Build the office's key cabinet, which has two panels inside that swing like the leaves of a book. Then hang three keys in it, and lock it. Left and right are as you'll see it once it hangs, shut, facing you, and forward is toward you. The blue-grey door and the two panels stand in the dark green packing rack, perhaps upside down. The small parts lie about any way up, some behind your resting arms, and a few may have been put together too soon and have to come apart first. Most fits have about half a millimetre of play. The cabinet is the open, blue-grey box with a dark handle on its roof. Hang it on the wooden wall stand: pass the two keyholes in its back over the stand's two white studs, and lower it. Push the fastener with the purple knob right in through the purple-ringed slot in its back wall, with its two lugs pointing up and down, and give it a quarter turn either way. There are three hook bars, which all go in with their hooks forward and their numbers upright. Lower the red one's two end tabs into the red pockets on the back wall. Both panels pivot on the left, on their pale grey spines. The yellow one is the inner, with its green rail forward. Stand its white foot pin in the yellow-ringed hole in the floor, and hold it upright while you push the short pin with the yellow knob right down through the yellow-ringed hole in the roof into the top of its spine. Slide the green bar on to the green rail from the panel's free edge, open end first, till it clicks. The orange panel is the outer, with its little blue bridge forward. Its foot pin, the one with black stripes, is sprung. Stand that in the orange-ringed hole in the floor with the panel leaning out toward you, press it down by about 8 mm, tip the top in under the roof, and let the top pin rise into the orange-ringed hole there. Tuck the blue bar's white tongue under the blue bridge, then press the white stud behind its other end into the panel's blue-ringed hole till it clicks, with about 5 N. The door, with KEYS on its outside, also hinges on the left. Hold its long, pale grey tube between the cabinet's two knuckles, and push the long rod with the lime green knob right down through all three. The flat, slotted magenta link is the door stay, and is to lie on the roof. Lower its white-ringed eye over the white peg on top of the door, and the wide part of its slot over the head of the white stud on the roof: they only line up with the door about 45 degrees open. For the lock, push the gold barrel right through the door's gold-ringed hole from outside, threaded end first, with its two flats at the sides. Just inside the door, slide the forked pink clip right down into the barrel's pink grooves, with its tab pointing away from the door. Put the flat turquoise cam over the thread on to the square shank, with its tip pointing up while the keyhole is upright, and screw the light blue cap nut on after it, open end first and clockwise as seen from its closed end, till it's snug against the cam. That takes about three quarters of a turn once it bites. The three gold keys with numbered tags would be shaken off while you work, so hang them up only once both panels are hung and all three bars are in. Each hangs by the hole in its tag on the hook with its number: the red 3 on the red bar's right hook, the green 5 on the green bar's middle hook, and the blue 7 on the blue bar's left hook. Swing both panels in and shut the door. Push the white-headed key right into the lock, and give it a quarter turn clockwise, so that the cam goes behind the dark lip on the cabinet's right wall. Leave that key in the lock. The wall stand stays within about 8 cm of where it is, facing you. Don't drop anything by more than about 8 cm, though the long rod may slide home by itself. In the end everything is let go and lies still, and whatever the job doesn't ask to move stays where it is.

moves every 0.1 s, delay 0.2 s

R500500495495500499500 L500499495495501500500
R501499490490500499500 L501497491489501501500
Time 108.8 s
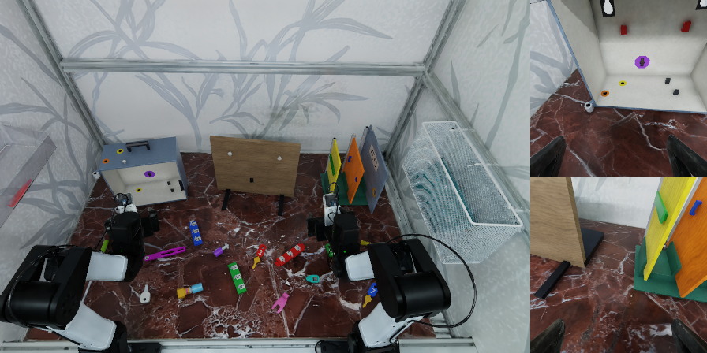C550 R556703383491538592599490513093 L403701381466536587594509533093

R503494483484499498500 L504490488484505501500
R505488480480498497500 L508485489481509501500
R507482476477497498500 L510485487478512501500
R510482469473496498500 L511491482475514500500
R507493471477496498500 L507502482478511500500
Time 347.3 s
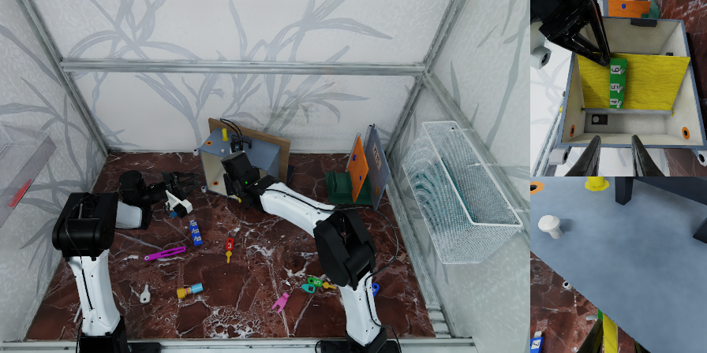C550 R488682404481558579597499524024 L454686402589500545504600492029

R504461482513512507500 L501499508479488489500
R503446492521518511500 L500500508478487488500
R503438498527521514500 L499500508479487488500
R502437501529522515500 L499500507479487487500
R502440501530522516500 L498499507479487487500
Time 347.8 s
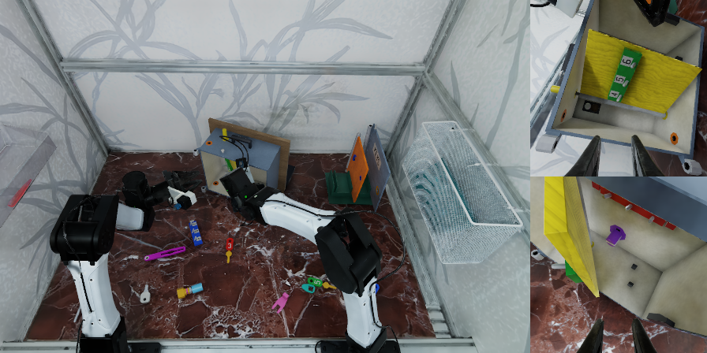C550 R496691393500564576598487511024 L455685404583503556518593469029

R501441501532522517500 L498499506480486487500
R502442500533522517500 L498499506480486486500
R502443499534522517500 L497499505481486486500
R502445498534521517500 L497500506481486485500
R502451496533519517500 L496499505482485485500
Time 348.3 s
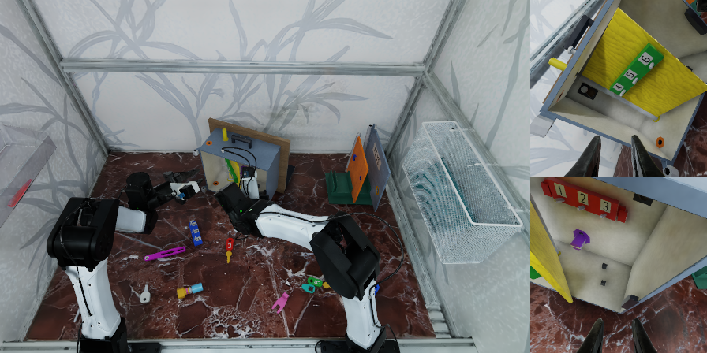C550 R504690390522550584597482485024 L456684406575506566537579451029

R502458495531517515500 L496499505483485485500
R501465503526513514500 L495498504483485484500
R499469511522509514500 L495498504485486485500
R495471514519505514500 L495499503489489488500
R491470511518503514500 L495499502489488488500
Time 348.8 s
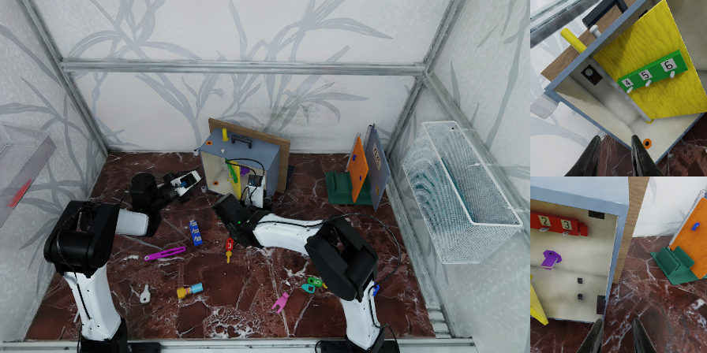C550 R509689388537535586593484466024 L455683407565509575558558443029

R488467510517502514500 L495499502488487486500
R486465508516501514500 L495497501488486484500
R485466507515501513500 L495495501488486483500
R485466506515501513500 L494495501488485483500
R485466506515501513500 L493496501488484482500
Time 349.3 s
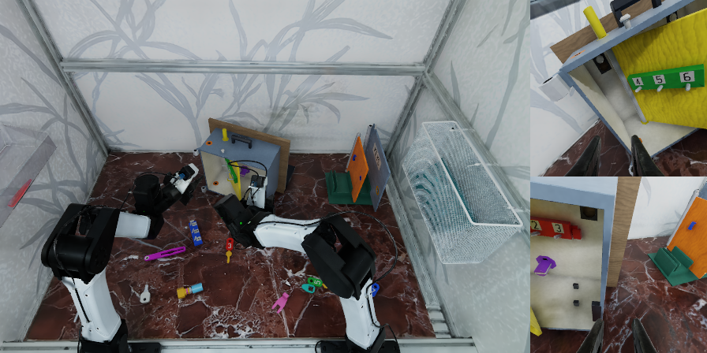C550 R511690389539533586592486464024 L454683408556512582574537444029

R486467507514500513500 L493496501489484482500
R487470507513500512500 L492497501489484481500
R488473506511499511500 L493497501491485482500
R489476505509499510500 L494496500492485483500
R492481503507499508500 L497496503495489488500
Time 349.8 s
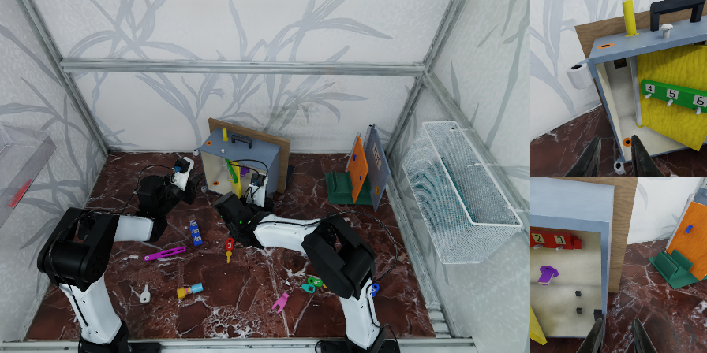C550 R510687390539529587592492462024 L453682408545515588588511454029

R495486502505499506500 L498496506498493493500
R498493501503500503500 L499496508500495496500
L502494511502497498500
R500503499 L504493513503498499500
R500504499 L504494512503498500500
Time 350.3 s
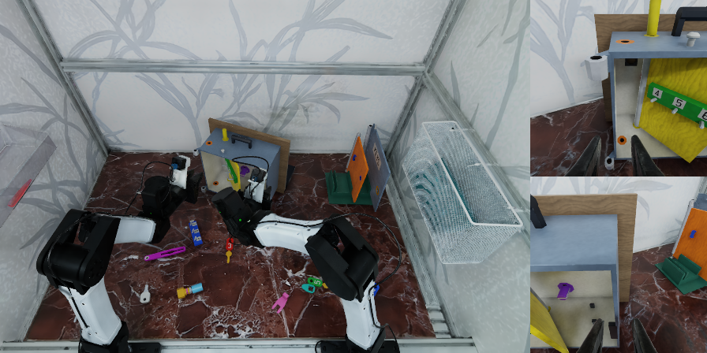C550 R508681391537525590592502462024 L453683408539517591592499461028

R500504499 L503499509
R501504500 L502503507
R501504500 L501503506
R501503500 L501502507
R501504500 L501500505
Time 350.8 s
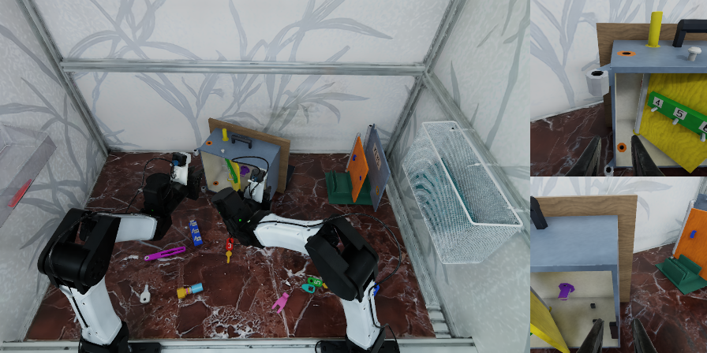C550 R507681391537525590592502462024 L453681410538516591592499462028

R501503500 L501497503
R501503500 L501495502503500500500
R501503500 L500495501
R500503500 L500496501
R500503500 L500498500
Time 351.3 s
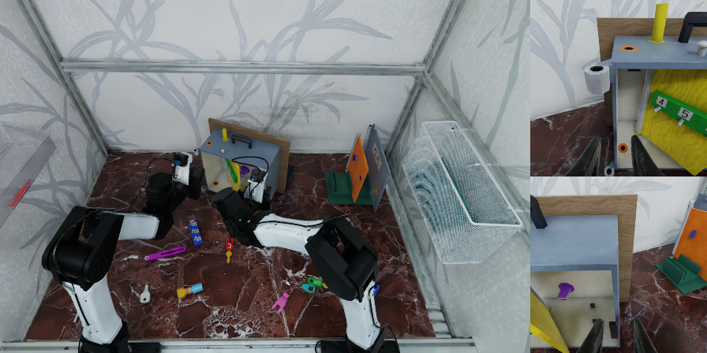C550 R508681391537525590592501462024 L454682411537515592593499463028

R500502500
R500502500
hold
hold
hold
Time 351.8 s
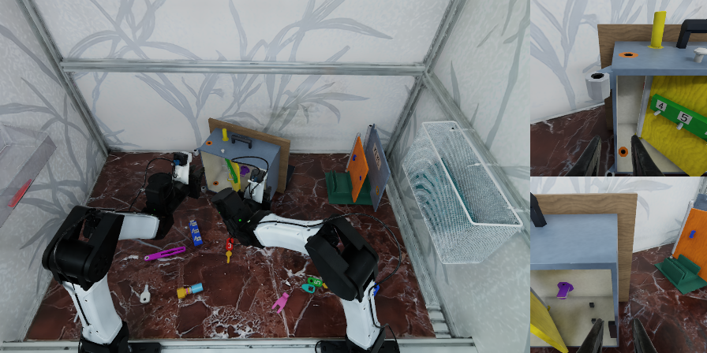C550 R508681391537525590592501462024 L454681411537514592593500462028

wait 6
R501503506 L502502506
R503505511500499500500 L504503512
R504506516 L506502516
R504504517 L506501516
R505503517 L505500513
R502503514500498502500 L505502511
R500502513500497502500 L504503509
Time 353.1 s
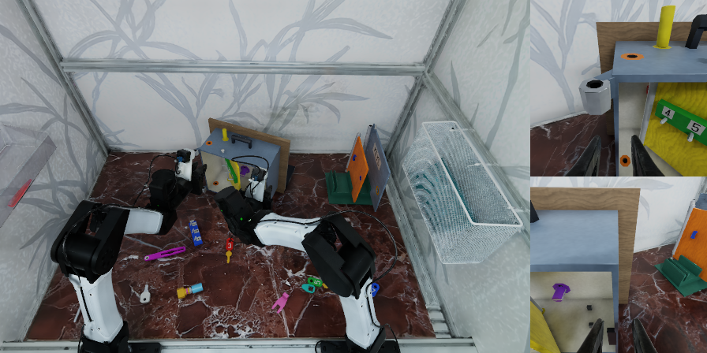C550 R509683394538525589592499461024 L455682417537513592593500462028

R500502512500497502500 L505504509
R500501513500497502500 L505504508
R501501513500498503500 L504504509
R499500510501498503500 L503504506
R498498508501498503500 L501504504
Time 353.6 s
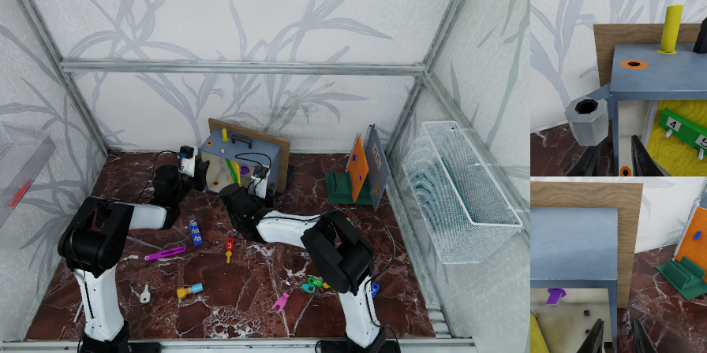C550 R511685397538526589592498462024 L457682420538512592592500462028

R497496506501498503500 L501503501
R497497506501498503500 L500503501
R497497506501498503500 L500503501
R497497506501498503500 L500502501
R498497505 L500502501
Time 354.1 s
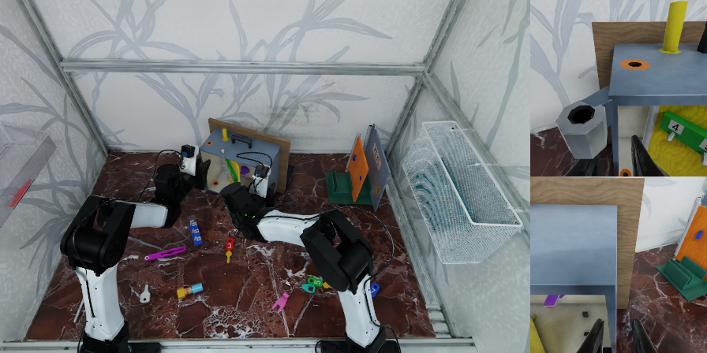C550 R511685398537526589592499462024 L457682421538513592592500462028

R498498503
R499499501
hold
hold
R500500500500500500476 L500500500500500500472
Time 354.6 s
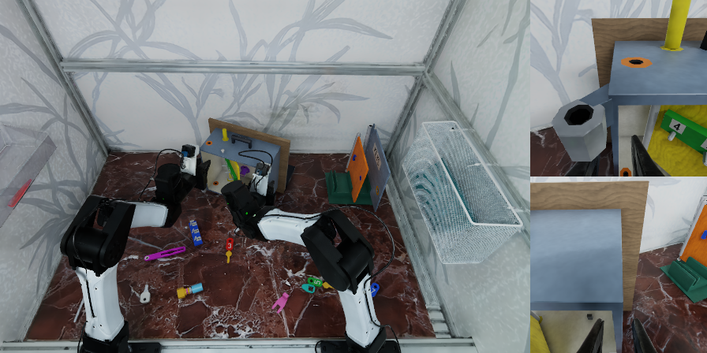C550 R510685399535526590593501463024 L457683421537514592593500462028

R500500500500500499476 L500500500500500500472
R500500500500500499493 L501500500500500500491
hold
hold
hold
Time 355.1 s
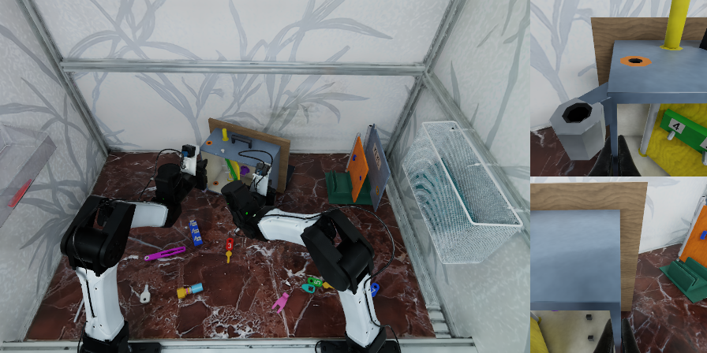C550 R511685399536526590593501463004 L457683421538514592592499462004

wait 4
R501500499 L501500497501499500497
R503500498500497500497 L502500494501498500497
R505500497500496500497 L503500491501496500497
R508500495500495500497 L504500487500495500497
R511500494499494500497 L506500483500494500497
R512500492499494500497 L507500480500494500497
R513500490498493500497 L507500477500493500497
R512501489498493500497 L508501476500494500497
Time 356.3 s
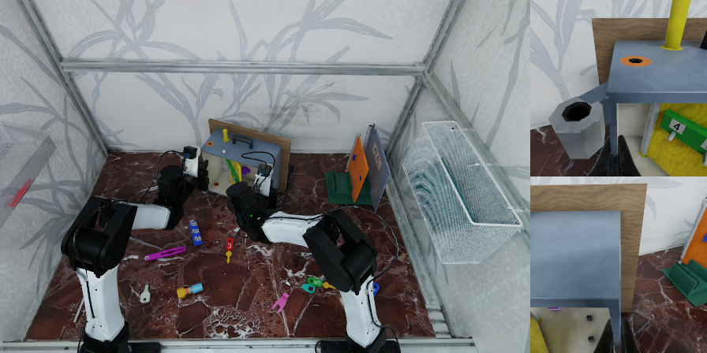C550 R513685399532524592594501467004 L459683419533514593594499467004

R513501488498493500497 L508501474499494500497
R513501487498493500497 L508501474499494500497
R513501487498493500497 L508501473499494500497
R514501486498494500497 L509501473499494500497
R514501486498494500497 L508501473499495500497
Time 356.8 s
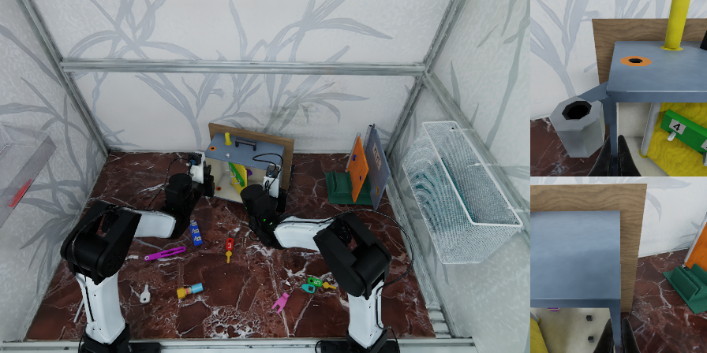C550 R517685398524525594597501475004 L462683413524513596597499475004

R514501486499494500497 L508501473499495500497
R513501485499495500497 L508500474499495500497
R512501485498496500497 L507500475499496500497
R510501486498497500497 L505500479
R509501486 L505500481499498500497
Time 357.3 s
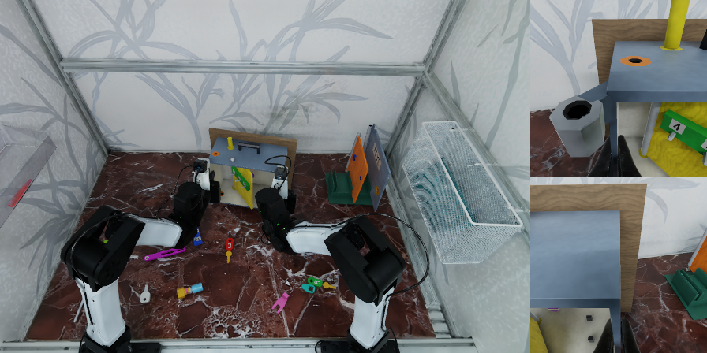C550 R521685397516524596599501484004 L465683407516513598599499484004

R509501487498498500497 L505500481
R509501486 L505501481499498500497
R509501486498498500497 L505500480
R509501486498498500497 L505500480499498500497
R508501486 L504501482
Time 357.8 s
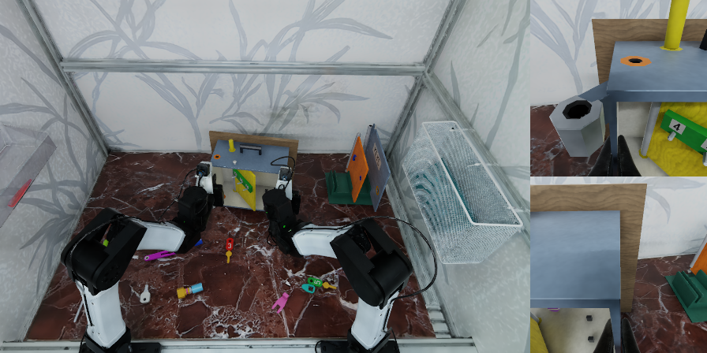C550 R523685396512525596599501488004 L466683404513513598599499487004

R506501487 L503500485
R505501488 L502500487
R505501488 L502500488
R505501488 L502500488
R505501488 L502500488
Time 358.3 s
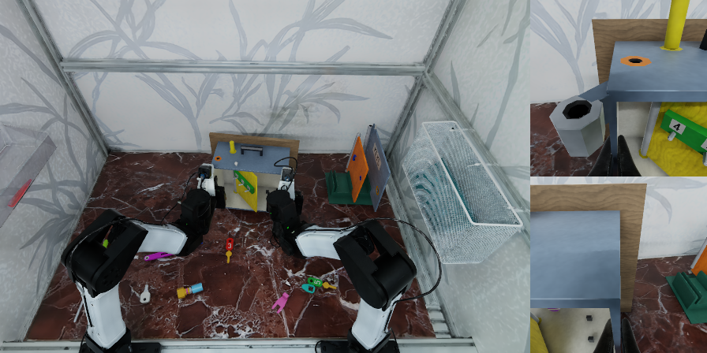C550 R524685396510525596599501489004 L467683403511513599599499489004

R505501488 L502500488
R505501488 L502501488
R505501488 L502500488
R504501491499501500525 L501500490499501500525
R503501493499500500525 L501500493499501500525
R501501496499500500517 L500500496500501500517
R500499500 L495499502
L495499502
L495499502
L495498502
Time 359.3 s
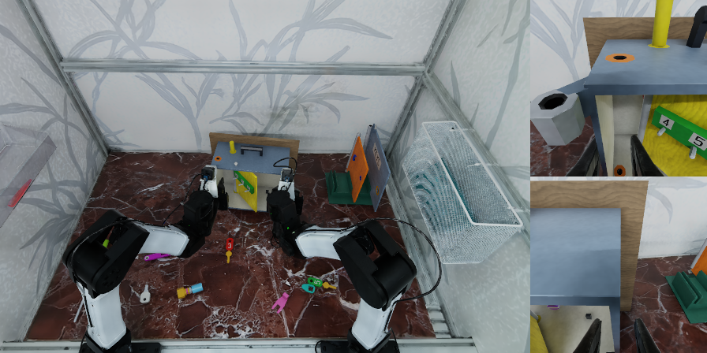C550 R524685396510525596599500490028 L469683401512513598599500488027

L495499502
L495499502
L497498501
hold
L501499499
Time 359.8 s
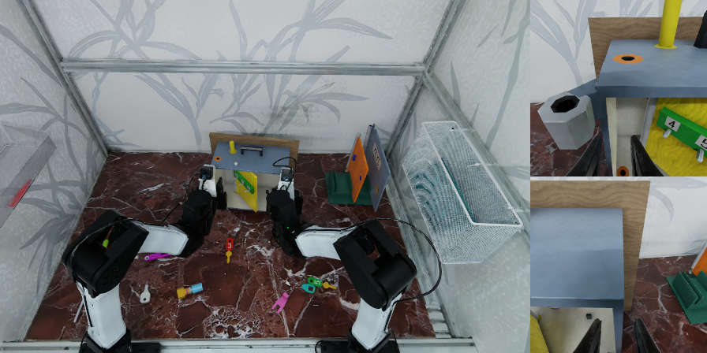C550 R524685396510526596600500490028 L467683402510513599599500490027

R501498499 L501499499
R501497500 L501499499
R501497500
R501497500
R500497500
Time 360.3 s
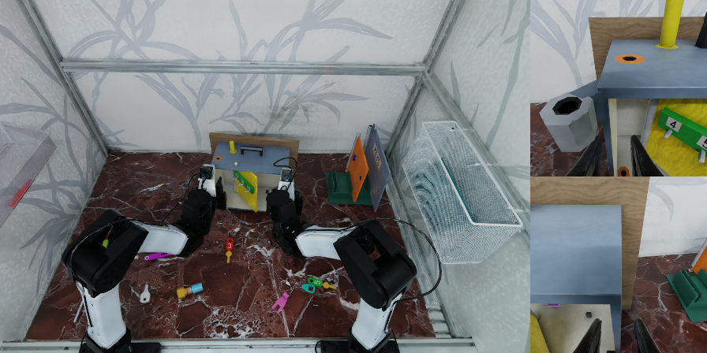C550 R524686396510526596599500490028 L468683402511513598599500489027

R500497500
R500497500
R501498500
R501498500
R501498500
R501498500
R501498499
hold
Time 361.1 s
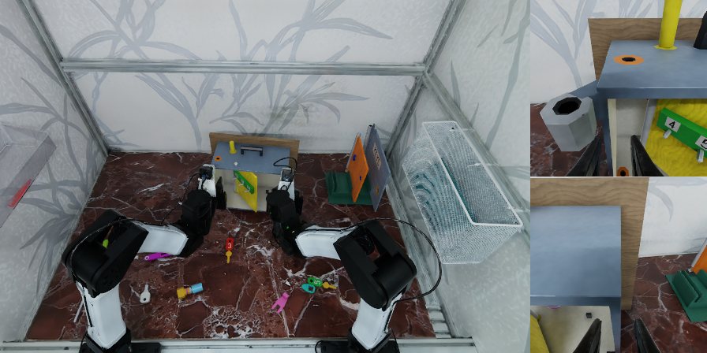C550 R524685396510526596599501490028 L468683402512513598599500488027

hold
hold
hold
hold
hold
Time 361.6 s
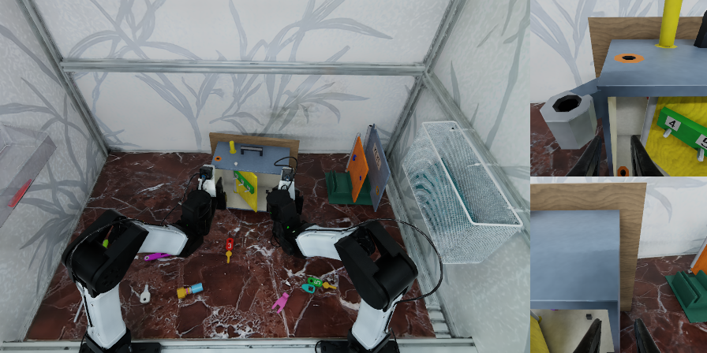C550 R524685396510525596599501489028 L468683402512513598599500488027

R499500488 L499497490
R499498476500501499500 L499496481500499500500
R498499466498498498500 L502493471501501501500
R497502463496494497500 L505489467503503503500
R514508479495494497500 L502493476503505507500
R530513494494495497500 L495497488504506512500
R533516503493495497500 L493500497504506513500
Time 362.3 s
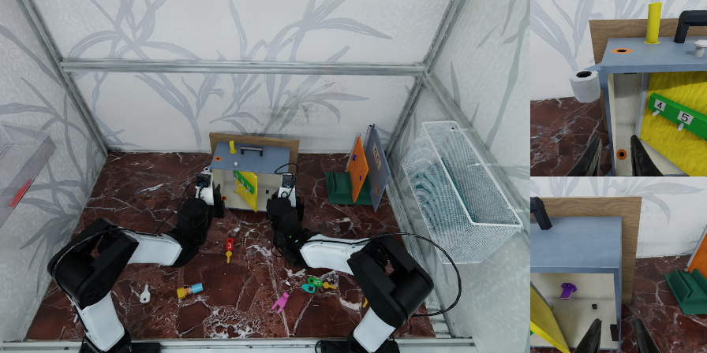C550 R524680385507524597600502493028 L468682392515513598599503484027

R536514508493494497500 L493502501504507515500
R531511508494491498500 L495501502505509515500
R529510508495489499500 L498499502505510515500
R529510507495489499500 L498499501505510515500
R528509507496488499500 L499500501506511515500
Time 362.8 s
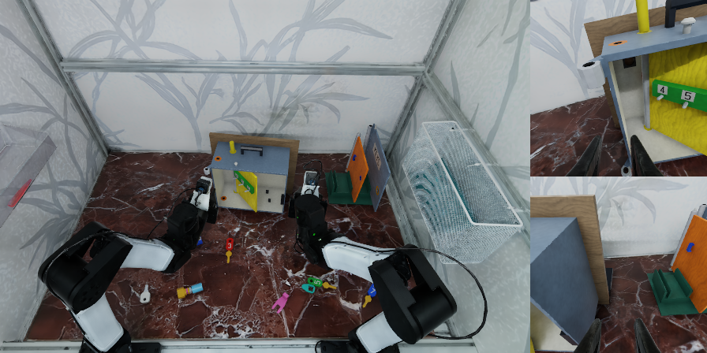C550 R542681389507527596600502492028 L463683392519513597595521478027

R526507506497487499500 L500500501506511515500
R527507504498487498500 L499499501507511515500
R527505502498487498500 L500500501507511515500
R526503502499488499500 L500502501506511515500
R527501501501489499500 L500504501506511516500
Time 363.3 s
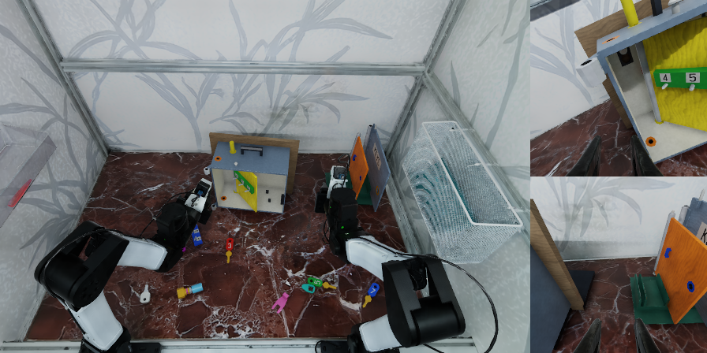C550 R560681393503529596600502496028 L460684392527511596587539471027

R527501500501489499500 L500505501507511516500
R527500499502490498500 L500506500507510516500
R528499499502493498500 L500508500507510515500
R528498500503496498500 L500510500506510516500
R528498501503498498500 L499511500506510515500
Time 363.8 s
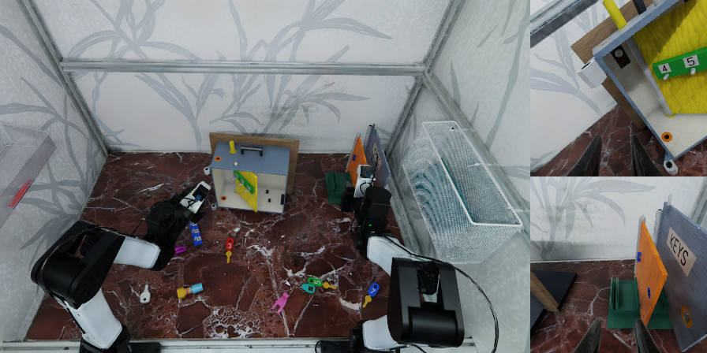C550 R578679393501528596600502498028 L458683393535507593575557467027

R521501512502498499500 L498511499507511517500
R514506521500498499500 L497511499509512518500
R505507521500497499500 L500511499507510515500
R500505513500496499500 L500510498508510516500
R497502506501496499500 L500510497509511517500
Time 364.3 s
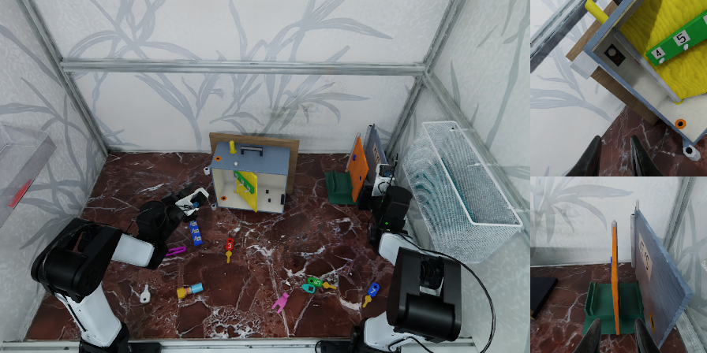C550 R589680396505527596600501494028 L454684394542505590559574468027

R496501506501496499500 L496511497511512519500
R496501506501496499500 L494512497512512521500
R496502505501496500500 L496512496511511519500
R496502504 L498511496509510516500
R498502502 L499511497507509513500
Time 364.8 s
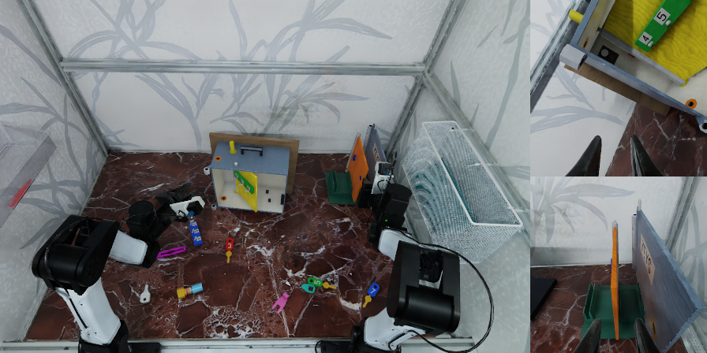C550 R588680397503526597600501497028 L450685393550503586538589475027

L500511497504507509500
L499512498502505507500
L499512499501504505500
L496514500501503505500
L497514501499503503500
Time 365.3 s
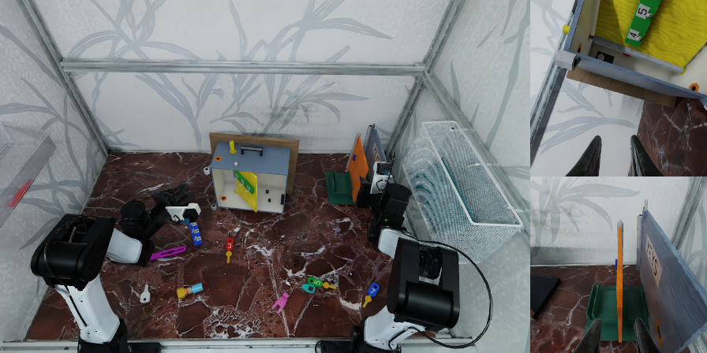C550 R587680397501525597600501499028 L448685392555501583525595482027

L500512501498502502500
L503510500498502501500
L503510500497502500500
L503510500497502500500
L503510501497501500500
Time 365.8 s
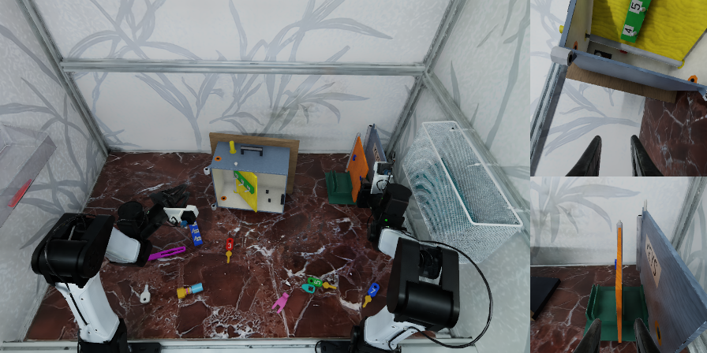C550 R588680397501525597600501499028 L447686392556501583522596484027

L502509501
L501506501
L501502501
hold
hold
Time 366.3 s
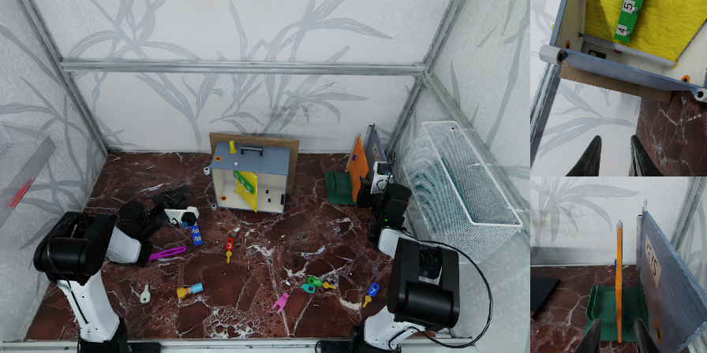C550 R588680397501525597600501499028 L447688392557503582522596481027

R499502507
R497503514
R497504519
R498503518
R496501515
R496499511
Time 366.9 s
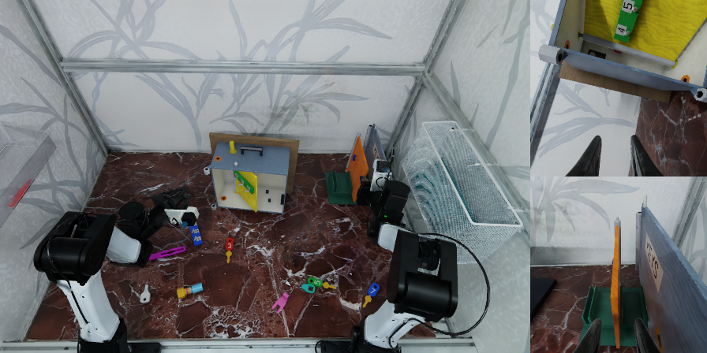C550 R588682402501527596600501498028 L447689392557504582522596481027

R497498510
R497498510
R496499510
R496500510
R495500509
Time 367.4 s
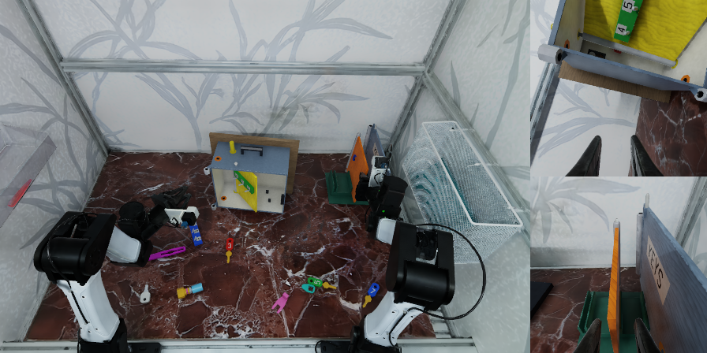C550 R589683406501526596600501498028 L447688393557504582522596481027

R496499506
R496499503
R495498502
R495499502
R495499502
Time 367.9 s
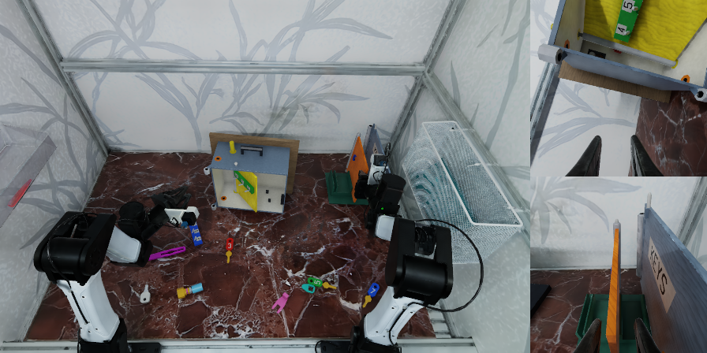C550 R589683408501526596600501498028 L447688393557504582522596481027

R496499502
R497499501
hold
hold
hold
R499500500500500499472
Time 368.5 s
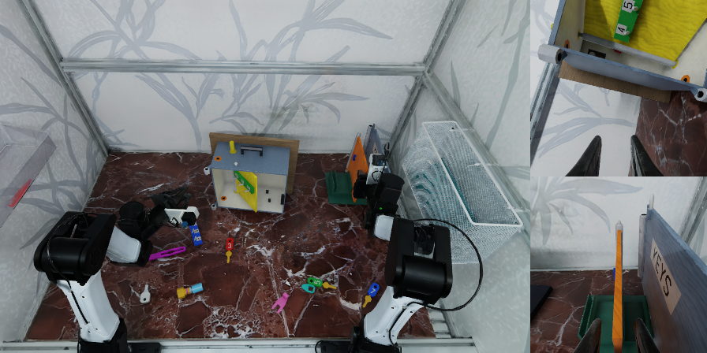C550 R588683408501526597600501498028 L447688393557504582522596481027

R499500500500500499472
R500500500500500499491
R500500500500500499495
R500500500500500499495
R500500500500500499495
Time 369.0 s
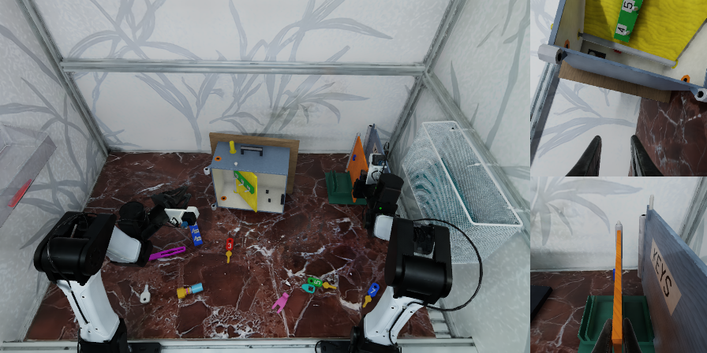C550 R588683408502526597600500498006 L447688393557504582522596481027

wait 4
R492501499500497501495
R485503499499494503495
R480504498499493504495
R476505498499492505495
R473505497499491505495
R470505496499490505495
R472504496499491505495
R475504495499491504495
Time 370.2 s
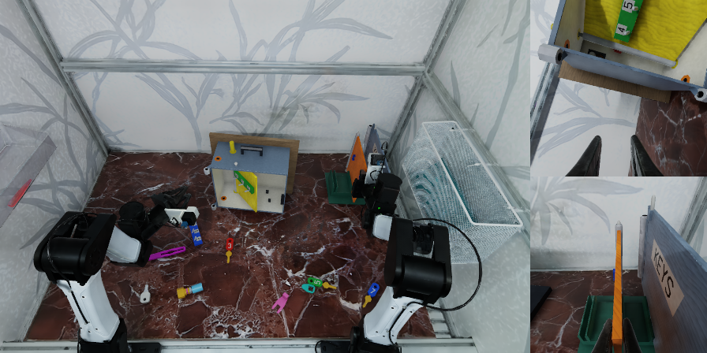C550 R587683409502526597600500498006 L447688393557504582522596481027

R480504495499493504495
R484503495499494504495
R487503495500495503495
R490503494500496502495
R493502495500497502495
R496502495500498501495
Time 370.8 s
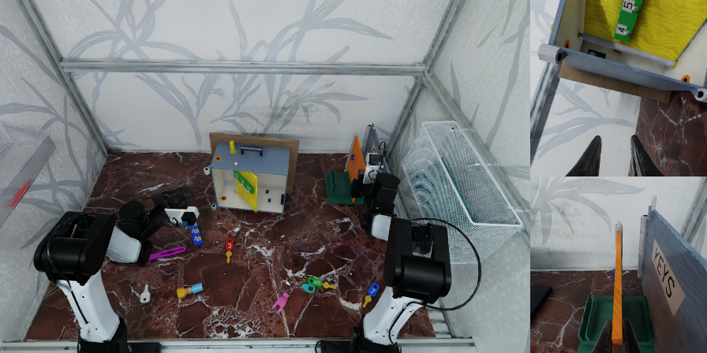C550 R586683409503525597600499498006 L447688393557504582522596481027

R496502495
R495502495
R495502495
R495502495
R495502495
R495502495
R496502496
R496502496
R496502497
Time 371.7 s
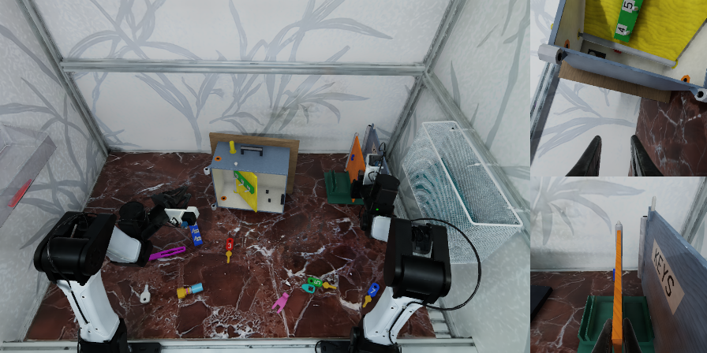C550 R586683408503524597600499498006 L447688393557504582522596481027

R496501497
R496502498498498502495
R497502499
R497502499
R497502500
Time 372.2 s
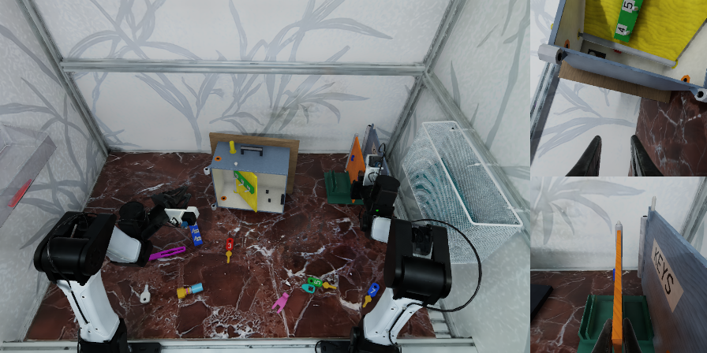C550 R586683408503525597600499498006 L447688393557504582522596481027

R497502500
R497502500
R497502500
R497501500
R497502500
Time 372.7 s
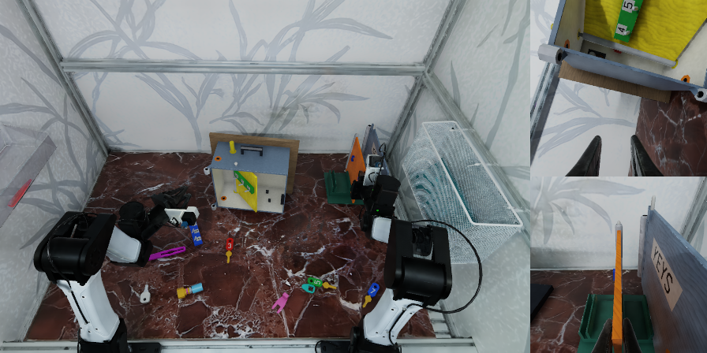C550 R586683407502525597600499498006 L447688393557504582522596481027

R497501501
R497502501
R497501501
R497501501
R497501501
R497501501
R495501500
R492501500
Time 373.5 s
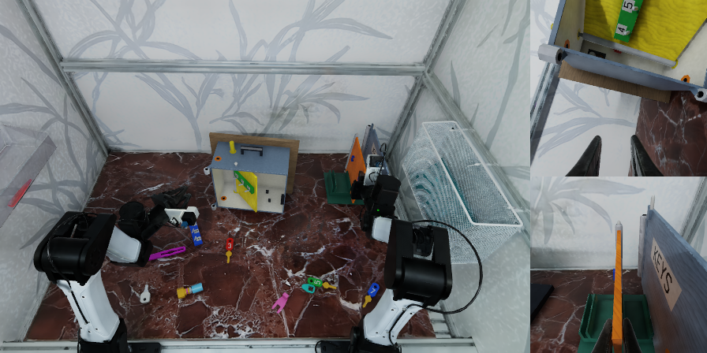C550 R586683407502525597600500498006 L447688393557504582522596481027

R489501500
R487501500
R488501500
R490501500
R494502500
R500502499
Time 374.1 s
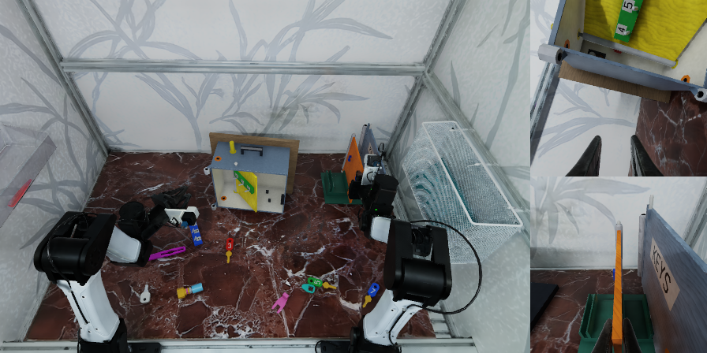C550 R583683408500526597600501500006 L447688393557504582522596481027

R504502499501502498495
R504502499501503498495
R504502499501502498495
R504501499501502498495
R504502499501502498495
R504502499501502498495
R504501499501502498495
R504501499501502498495
R504501499
R504501499
R504501500
R504501500
